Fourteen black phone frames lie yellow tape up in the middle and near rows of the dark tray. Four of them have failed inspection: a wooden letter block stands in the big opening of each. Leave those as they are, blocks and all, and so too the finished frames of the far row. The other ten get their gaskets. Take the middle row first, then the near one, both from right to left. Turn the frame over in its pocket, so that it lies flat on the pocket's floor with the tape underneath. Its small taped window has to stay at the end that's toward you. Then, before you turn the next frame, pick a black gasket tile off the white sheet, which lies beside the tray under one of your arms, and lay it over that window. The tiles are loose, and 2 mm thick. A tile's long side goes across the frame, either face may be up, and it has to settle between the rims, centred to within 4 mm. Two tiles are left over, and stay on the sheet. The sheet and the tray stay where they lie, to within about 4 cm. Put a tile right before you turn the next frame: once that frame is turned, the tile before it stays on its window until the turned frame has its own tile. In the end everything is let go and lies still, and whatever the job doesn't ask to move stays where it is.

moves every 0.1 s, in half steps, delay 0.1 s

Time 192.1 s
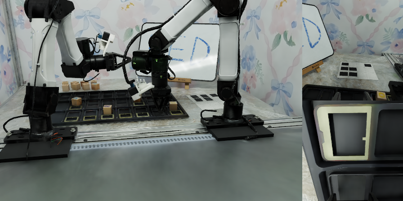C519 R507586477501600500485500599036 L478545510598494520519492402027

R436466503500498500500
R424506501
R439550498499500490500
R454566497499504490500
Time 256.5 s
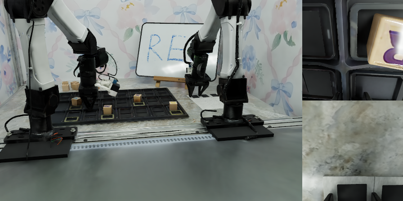C519 R550591533495597523597499524043 L440588485497600508515508401027

hold
hold
R500502500500500500480
R500502500500500500480
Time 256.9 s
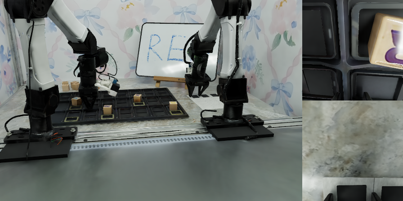C519 R549591533494597524597500524035 L440588485497600508515508401027

R501502498501500498489
R501502498499500497494
R501502498499500497494
R501502498499500497494
R501502498499500497504
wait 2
R504502497
R504502497
R504502497
R504502497
R504502497
R504482497 L500482500
R504464497 L500464500
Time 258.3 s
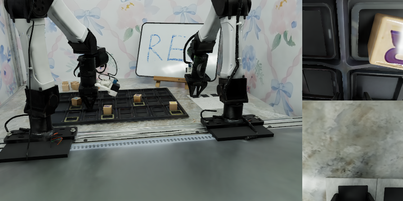C519 R549592533494597524597500524030 L440588485497600508515508401027

R501418498 L496424500500496496500
R497374501 L487392495500492496500
R454362484506482506500 L457390487502470485500
R415374459508466507500 L427404480500452475500
